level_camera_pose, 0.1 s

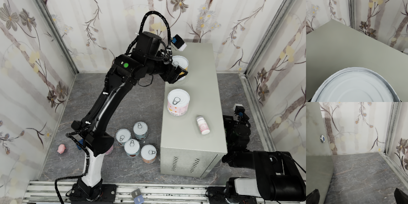R 353 762 465, 14 8 99, 99 3 -15, 94. L 87 512 510, 76 50 42, 49 0 -87, 74. Camera 926, -2 83 56, 100 2 0
R588691366514508599599503485094 L522628377576550542549500413074

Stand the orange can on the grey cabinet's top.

R588691366514508599599503486094 L523633379575551543550499413059
